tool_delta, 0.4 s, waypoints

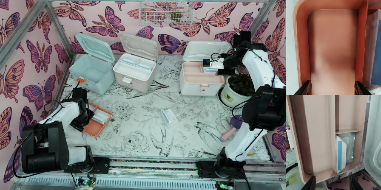R 376 642 590, -11 89 44, 6 -43 90, 49. L -312 807 375, -20 97 14, 47 -4 88, 59. Camera 842, -1 83 56, 100 1 0

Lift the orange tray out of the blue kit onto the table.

R505510494496504497501 L506499502499505501508
